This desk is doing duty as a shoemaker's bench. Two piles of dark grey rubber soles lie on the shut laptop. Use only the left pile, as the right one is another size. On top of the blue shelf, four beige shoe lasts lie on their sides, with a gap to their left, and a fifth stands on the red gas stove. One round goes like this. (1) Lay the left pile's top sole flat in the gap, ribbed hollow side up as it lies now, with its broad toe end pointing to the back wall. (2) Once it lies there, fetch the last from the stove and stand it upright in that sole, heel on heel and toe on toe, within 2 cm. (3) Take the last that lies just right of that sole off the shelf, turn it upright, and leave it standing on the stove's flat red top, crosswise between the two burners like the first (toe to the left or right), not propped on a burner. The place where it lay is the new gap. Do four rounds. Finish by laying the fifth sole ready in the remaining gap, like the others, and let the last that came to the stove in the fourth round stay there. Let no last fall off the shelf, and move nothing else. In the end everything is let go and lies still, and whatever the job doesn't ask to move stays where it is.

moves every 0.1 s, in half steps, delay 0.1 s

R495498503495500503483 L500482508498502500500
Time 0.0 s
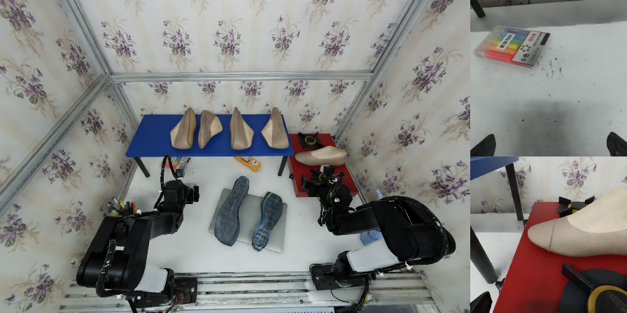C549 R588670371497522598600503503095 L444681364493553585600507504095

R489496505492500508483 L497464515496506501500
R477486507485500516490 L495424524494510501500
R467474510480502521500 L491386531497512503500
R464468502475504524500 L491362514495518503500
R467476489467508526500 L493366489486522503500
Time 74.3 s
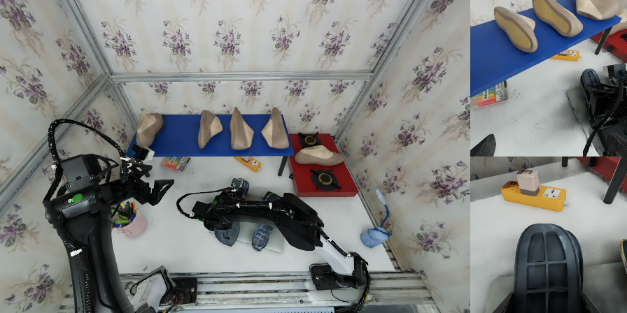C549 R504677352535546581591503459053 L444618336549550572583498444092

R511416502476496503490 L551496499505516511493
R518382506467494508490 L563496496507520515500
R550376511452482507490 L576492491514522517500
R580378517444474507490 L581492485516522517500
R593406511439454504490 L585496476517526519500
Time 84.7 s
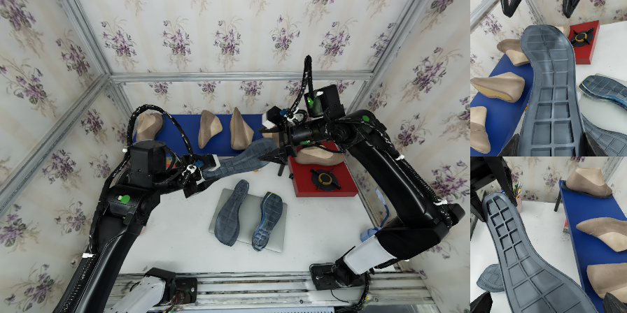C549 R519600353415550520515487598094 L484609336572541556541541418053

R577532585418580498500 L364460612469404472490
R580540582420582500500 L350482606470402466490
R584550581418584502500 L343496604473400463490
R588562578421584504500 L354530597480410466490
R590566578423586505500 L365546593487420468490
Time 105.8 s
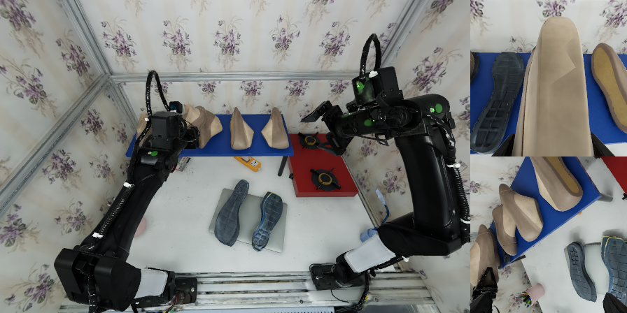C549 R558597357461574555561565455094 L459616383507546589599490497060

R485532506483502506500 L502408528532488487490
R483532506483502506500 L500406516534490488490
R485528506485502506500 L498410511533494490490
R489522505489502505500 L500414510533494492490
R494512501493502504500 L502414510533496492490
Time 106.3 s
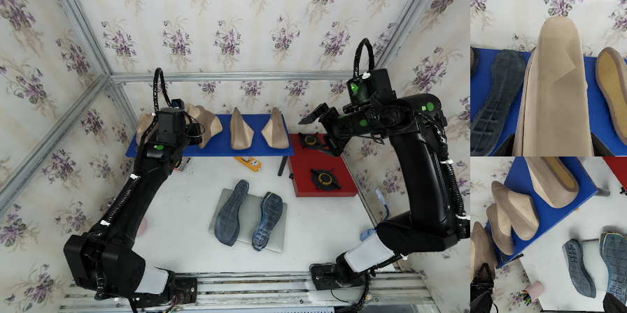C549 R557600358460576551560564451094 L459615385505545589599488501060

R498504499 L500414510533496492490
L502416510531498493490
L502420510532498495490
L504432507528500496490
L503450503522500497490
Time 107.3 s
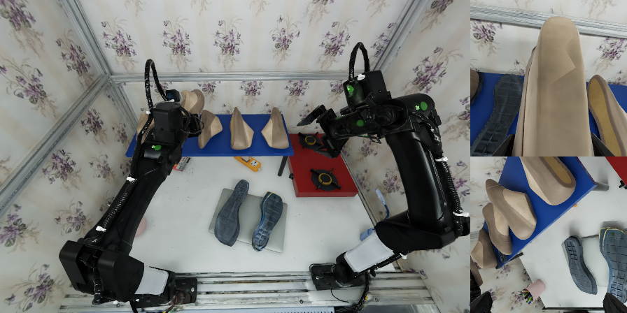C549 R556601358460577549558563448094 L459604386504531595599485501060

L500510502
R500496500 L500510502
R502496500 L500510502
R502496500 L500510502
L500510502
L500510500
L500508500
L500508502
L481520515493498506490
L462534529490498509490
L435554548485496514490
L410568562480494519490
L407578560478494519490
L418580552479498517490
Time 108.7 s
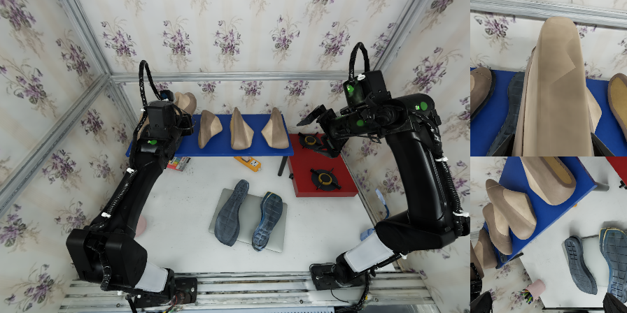C549 R556601358460577549558563449094 L446612394496538592599491508060

L441574538485504514490
L458568530488506511490
L475568524494508508490
L485576522497506507490
L492588520499506504490
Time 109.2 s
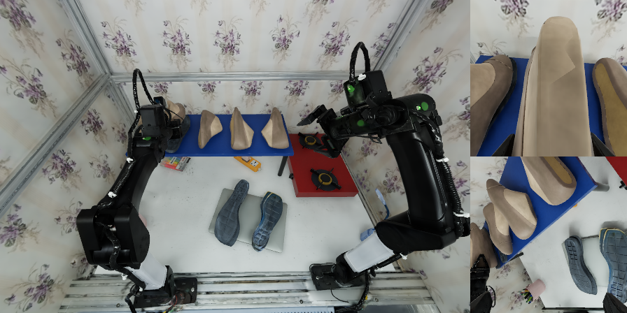C549 R556601358460577549558563449094 L436624399493545589599497509060

L496592519497506503490
L496578519
L496558517
L495534513
L494518510
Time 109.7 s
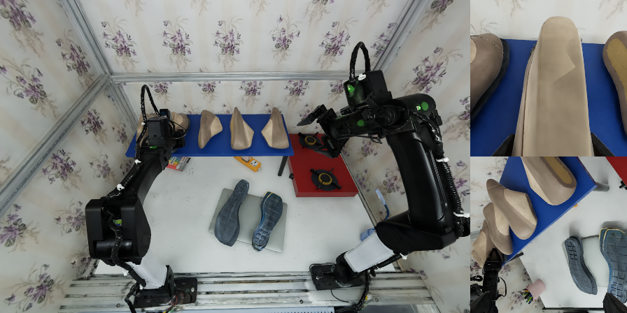C549 R556601358460577549558563449094 L436636401494547588600497508060

L496514507
L495518505
L495522503
L494524501
L496524501
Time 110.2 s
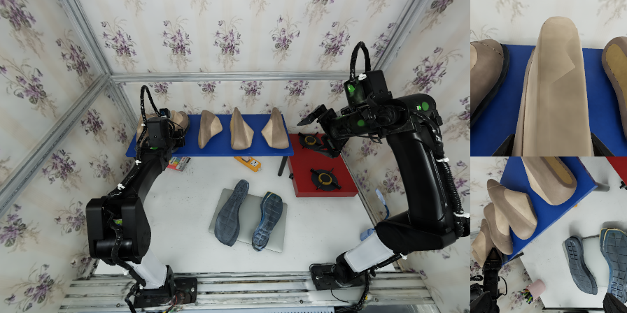C549 R556601358459577549558563449094 L436636401494545589600498507060

L498520500
L500512502
hold
hold
hold
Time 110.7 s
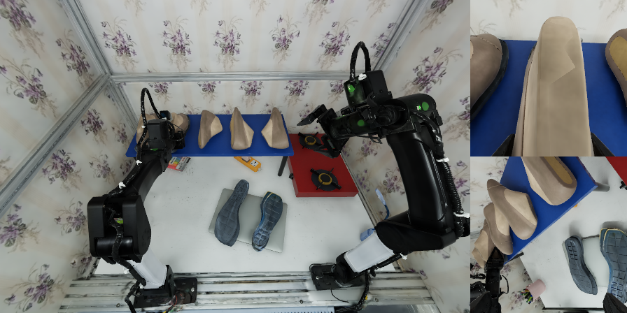C549 R556601358459577549558563449094 L436638402495546589600498507060

hold
L500502500500498500525
L500502500500498500525
L500502498500500500521
L499528488487498499500
L500540484481498498500
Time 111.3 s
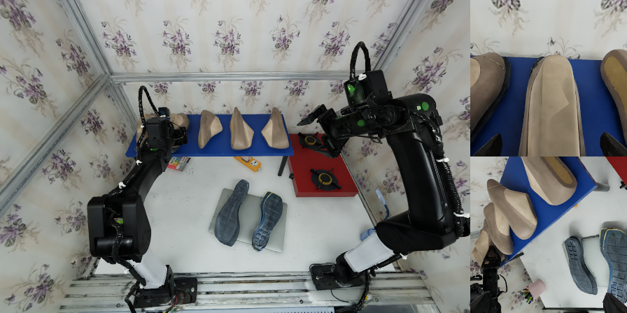C549 R556601358459577549558563449094 L436633404495538592600498506084

L500540484481500498500
L502528463481498498500
L502510446484500500500
L505482415487500499500
L506458394492500500500
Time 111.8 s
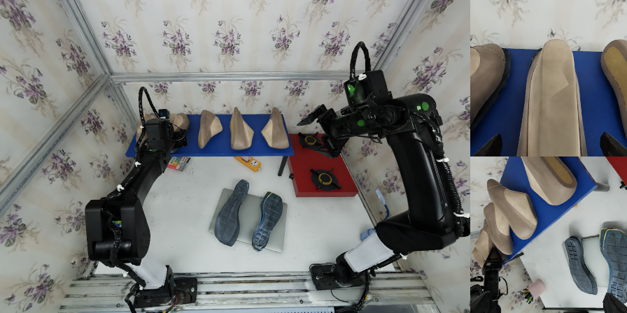C549 R556601358459577549558563449094 L436633398495542591600498507084

L528450407486502520505
L550454433478506538506
L576478474469512563500
L590492500463516578500
L584510507461514589500
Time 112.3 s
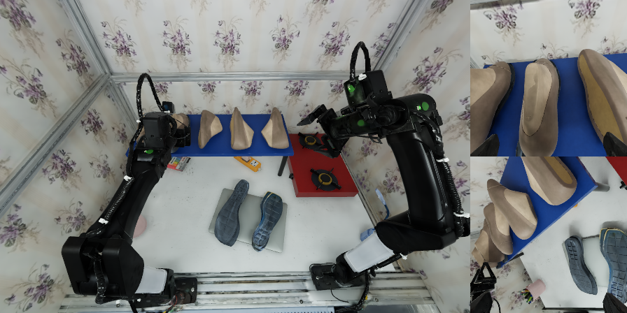C549 R556601358459577549558563449094 L449614388493540591598519499089

L576526507460510593500
L565540495461508591500
L557540489467508588500
L546548485471506579500
L542554486476506573500
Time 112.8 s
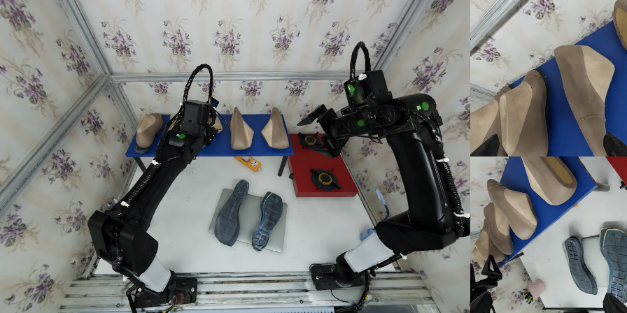C549 R556601358459577549558563449094 L466614390483546587579559484089

L534562488479504562500
L530564489484504553500
L521564491485502542500
L515562494488500536500
L508548498489498525500
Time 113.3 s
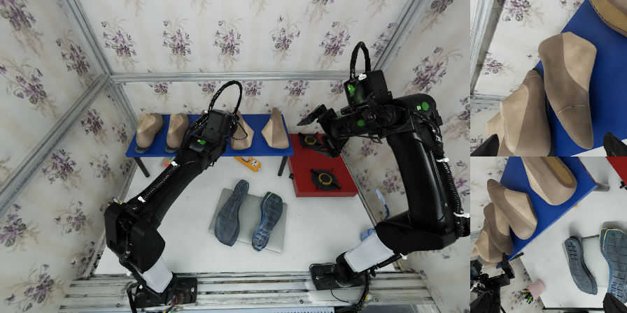C549 R556601358459577549558563449094 L474621387473545585555580475089

L504538499492498518500
L502532501493498512500
L502532500492498510500
L502534500490498509500
L504536499490498509500
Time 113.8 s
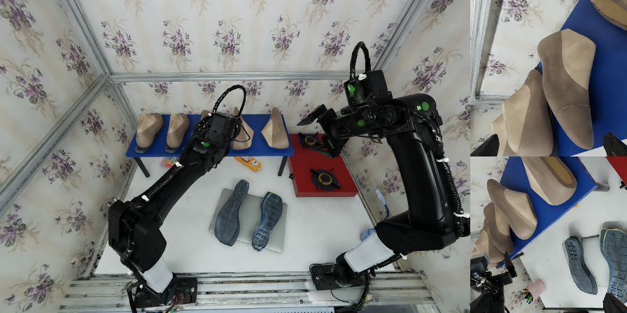C549 R556601358459577549558563449094 L474621387471543586551582476089

L504534499490498509500
L501526496491500506500
L497514495495500503500
L495504497
hold
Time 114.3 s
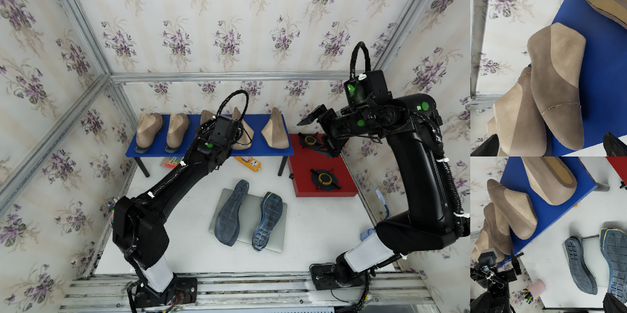C549 R556601358459577549558563449094 L475626387469546584549583472089

L498496499
L500494498
L500494500
L498494500
L500494500
L502494500
L500494500
L500494500
L498506517
L495518534501498498500
L493528551501496498500
L491538566
L489534566
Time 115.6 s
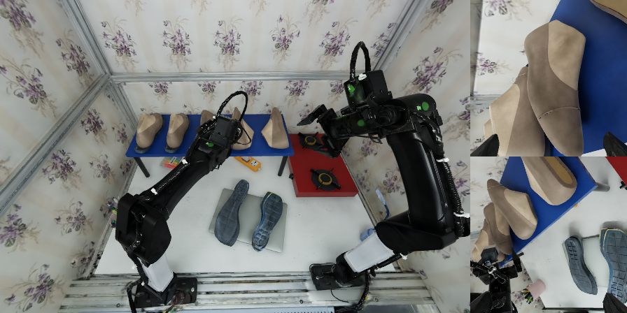C549 R556601358459577549558563449094 L474629390468546582548583472089

L490522562505500495500
L494508553507502494500
L496500546507502494500
L502496534507502494500
L504496526505502495500
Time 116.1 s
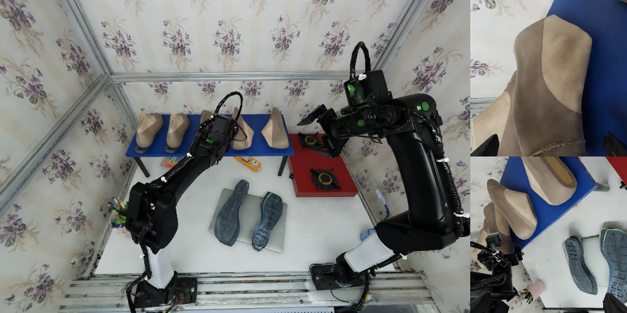C549 R556601358459577549558563449094 L471635399466547582549583472089

L504496519503502495500
L502498518
L502500516
L501504514
L501502512
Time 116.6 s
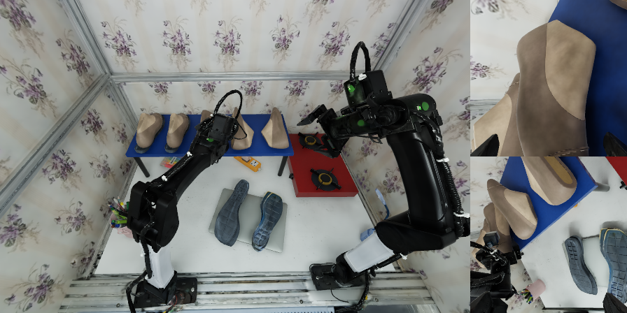C549 R556601358459577549558563449094 L471634400467547582549583473089

L502500508
L501496504
L500496502
hold
hold
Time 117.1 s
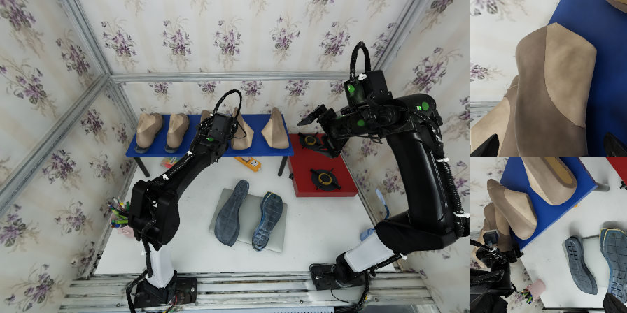C549 R556601358459577549558563449094 L471634401468547582550582473089

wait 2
L494506510502500501500
L488514517
L484522526500502502500
L484530528
L489532525
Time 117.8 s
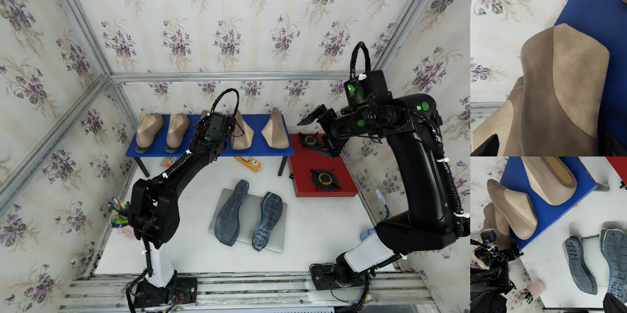C549 R556601358459577549558563449094 L469635405468545583550583475089

L495526524
L501512514
L504502507
L503502503
hold
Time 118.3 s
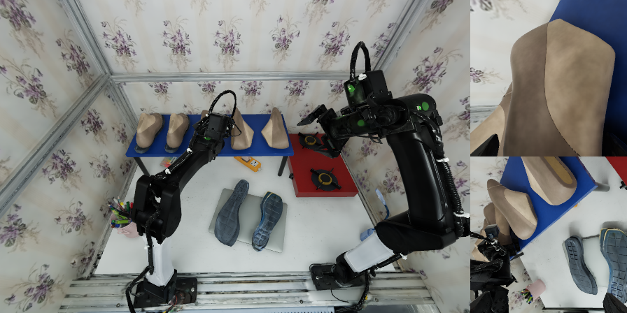C549 R556601358459577549558563449094 L468638407468546583549583473089

hold
hold
L500502500500500500460
L500502500500500500460
L500502498500500500460
L500502500500500500460
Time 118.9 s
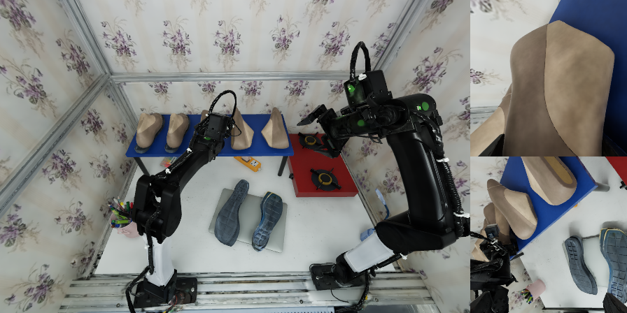C549 R556601358459577549558563449094 L468638407469546583549583473077

L500502500500500500460
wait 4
L500486484
L501470467
L502472436
L501474407
L499474387
L503474388
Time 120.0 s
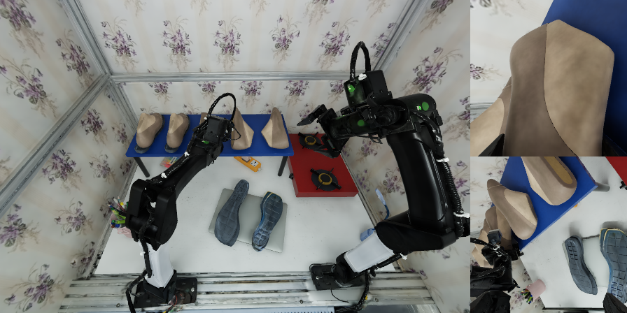C549 R556601358459577549558563449094 L467638398469547583549583471077

L503478405
L502484418506496499490
L497494441505496497490
L494502458505494497490
L494502473505494497490
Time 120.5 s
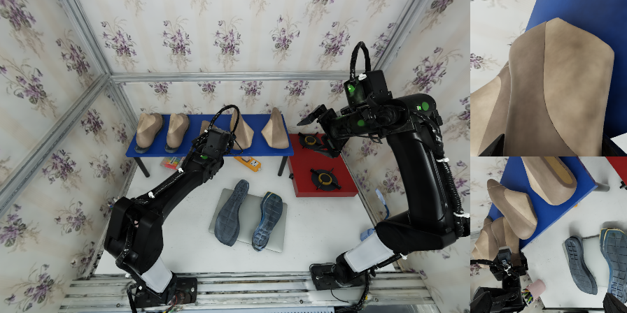C549 R556601358459577549558563449094 L469638387470546583548583471077

L495502479501494498490
L495502479
L495502479
L495502479500496498514
L495502479500496498508
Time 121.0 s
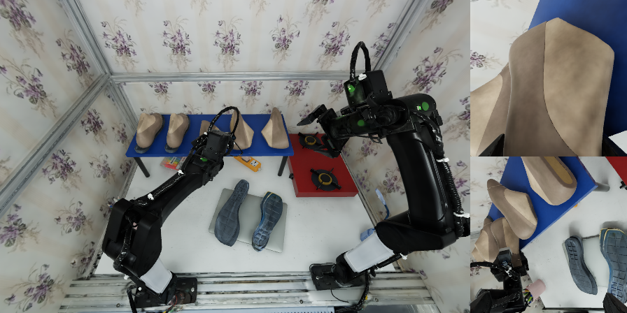C549 R556601358459577549558563449094 L469638386470545584549583473077

L496502481498496500507
L497494488
L499492494
L500494498
L498494500
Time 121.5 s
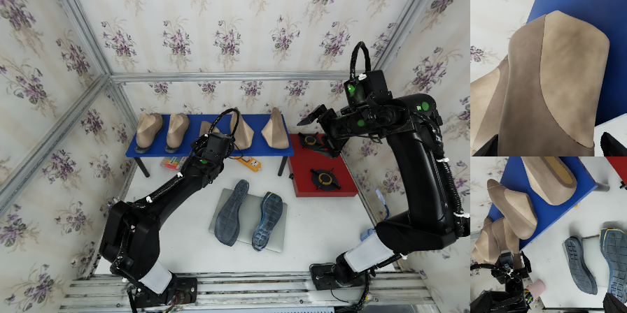C549 R556601358459577549558563449094 L468639383468546583550583473084

L508484482501500498510
L516476461501500496510
L514476456504496472506
L505484460505490450500
L494504475504486427500
